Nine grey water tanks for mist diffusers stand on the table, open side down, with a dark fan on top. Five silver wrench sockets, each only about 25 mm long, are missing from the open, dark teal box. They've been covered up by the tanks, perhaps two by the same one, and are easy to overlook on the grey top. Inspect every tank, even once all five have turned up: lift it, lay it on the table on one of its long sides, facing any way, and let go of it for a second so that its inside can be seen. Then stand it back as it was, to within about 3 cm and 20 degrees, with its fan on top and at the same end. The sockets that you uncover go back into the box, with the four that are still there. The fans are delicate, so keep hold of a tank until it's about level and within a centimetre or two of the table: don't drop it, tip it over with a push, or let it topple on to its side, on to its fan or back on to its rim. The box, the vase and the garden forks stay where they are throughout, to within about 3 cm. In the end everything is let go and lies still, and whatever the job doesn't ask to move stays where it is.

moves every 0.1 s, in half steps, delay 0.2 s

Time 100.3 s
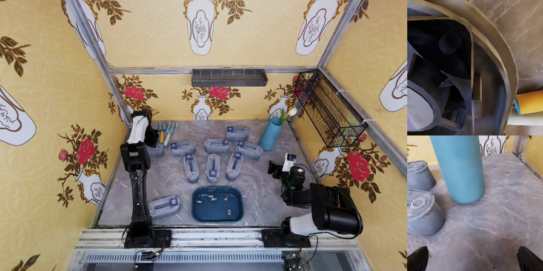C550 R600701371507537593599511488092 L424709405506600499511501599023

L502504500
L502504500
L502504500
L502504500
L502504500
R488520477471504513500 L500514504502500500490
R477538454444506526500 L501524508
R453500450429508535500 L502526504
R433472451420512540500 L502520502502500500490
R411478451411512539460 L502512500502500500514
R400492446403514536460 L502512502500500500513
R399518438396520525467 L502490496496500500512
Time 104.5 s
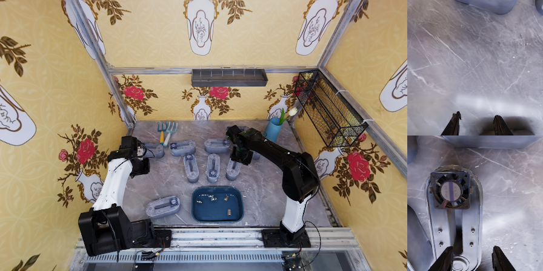C550 R546697370508599515593498463041 L425686351496595530598499518035

hold
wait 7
R493504507500504502500
R489510513500510502500
R487514513500510500500
R489518509498508500500
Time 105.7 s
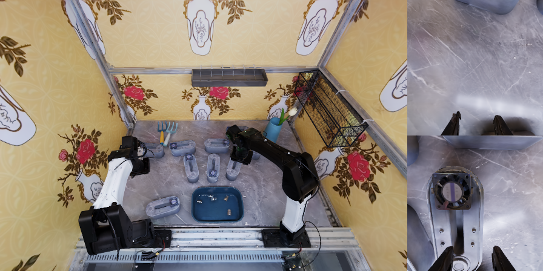C550 R545696371507598516592499461041 L425687351496595530598499519035

R492512503
R494506501
R494502501
R494502499
R494502499
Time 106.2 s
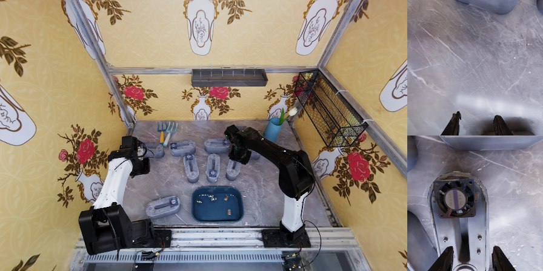C550 R545698372508599514591499458041 L425687351496595530598499519035

R496504498
R496504498
hold
hold
hold
hold
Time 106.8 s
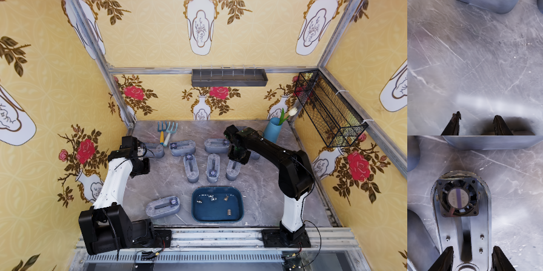C550 R544699372508599515591499458041 L425687351496595530598499519035

hold
R499520506502498500500
R495538513504498502500
R499552510
R503558506
R503554506
R500500500500500500500
R500500500
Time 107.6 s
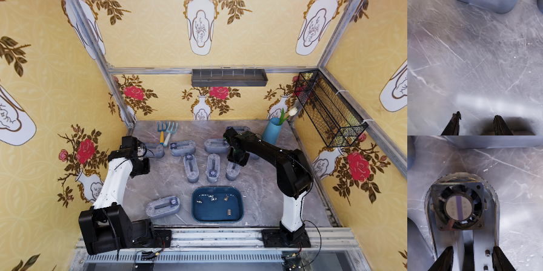C550 R543704373507598516591500458041 L425687351496595530598499519035

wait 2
R507486493496494498500
R517472486494486497500
R521468486496486498500
R525470485498486500500
R519472490500490502500
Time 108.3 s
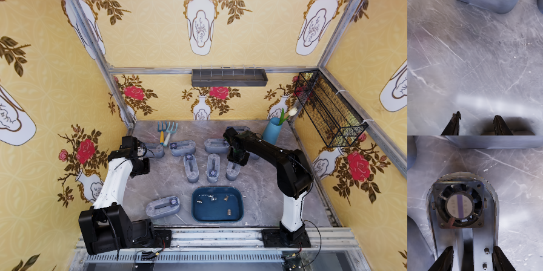C550 R544703372508599514592498462041 L425687351496595530598499519035

R515472492502494502500
R513476491
R511480491
R511480491
R511480491
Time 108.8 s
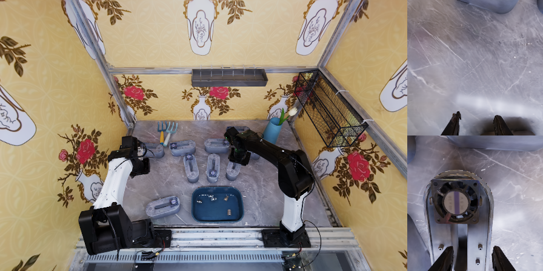C550 R545702372508599515593498464041 L425687351496595530598499519035

R509482493
R506490495
hold
R500506498
R500504498
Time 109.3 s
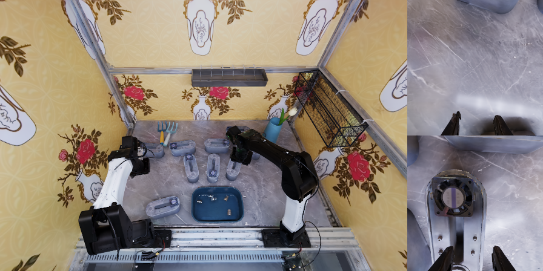C550 R546699371507598516594499465041 L425687351496595530598499519035

hold
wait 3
R501520508502502502500
R499536514504502504500
R500548516
R496548519504502504500
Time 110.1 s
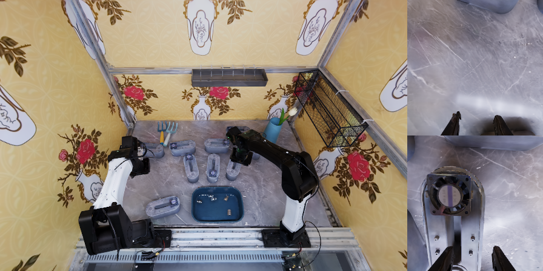C550 R547702370507599514594498465041 L425687351496595530598499519035

R494548519
R493554515
R497554508498500500500
R499548506498500498500
R499534506
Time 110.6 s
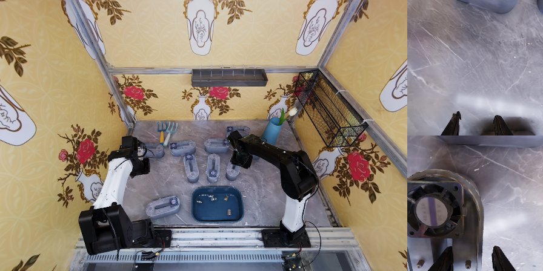C550 R548710371507599515593499464041 L425687351496595530598499519035

R497522506
R497518506500500498460
R499516506500500498460
R500516504498500498477
R500516502498500496477
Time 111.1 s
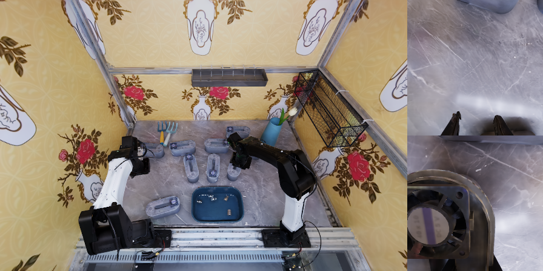C550 R547711372506599516593500464024 L425687351496595530598499519035

R502516502498500496477
R509492491493500493490
R518470480489500489490
R524422483492490477490
R531378487499480466490
R543346504515466452490
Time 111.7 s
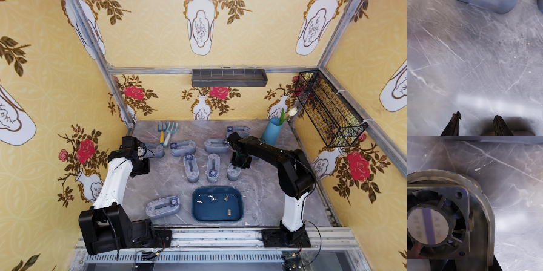C550 R548709370509599512593496465023 L425687351496595530598499519035

R555336507526454439490
R588368493527452427490
R613392489530456423490
R633422483528462417490
R637442480523466413490
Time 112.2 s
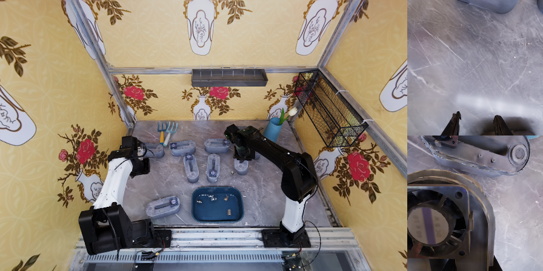C550 R557689371535590527594468485023 L425687351496595530598499519035

R629446487523470413490
R624444494523474413490
R622448496525482413490
R622454498525490413490
R610490497522498415490
